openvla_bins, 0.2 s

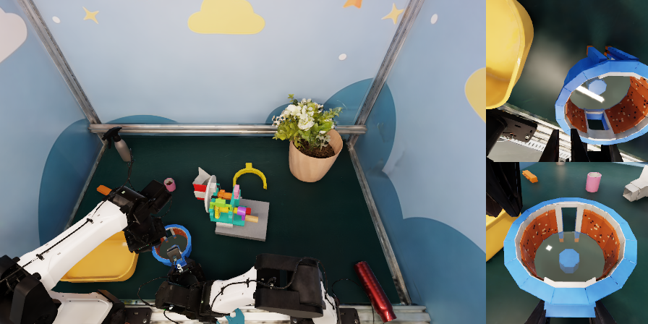R -198 323 819, -43 -27 86, 87 -38 31, 38. L -275 255 787, -3 66 75, 87 -36 35, 13. Camera 898, 0 -63 -77

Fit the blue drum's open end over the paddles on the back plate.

128 128 128 128 128 128 0 128 128 128 128 128 128 34
